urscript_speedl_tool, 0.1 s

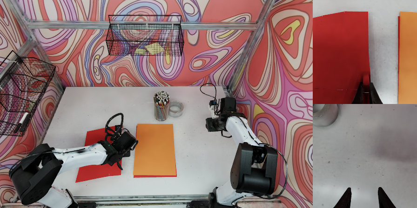R 288 778 497, -7 89 45, 99 1 14, 41. L -173 842 407, -8 81 58, 99 3 10, 8. Camera 894, 1 77 64, 100 -1 0

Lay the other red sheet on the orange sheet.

speedl(in_tool([0.000, 0.000, 0.000, 0.00, 0.00, 0.00]), a=5) # right
rq_move(139) # right
speedl(in_tool([0.000, 0.000, 0.000, 0.00, -0.02, -0.06]), a=5) # left
rq_move(255) # left
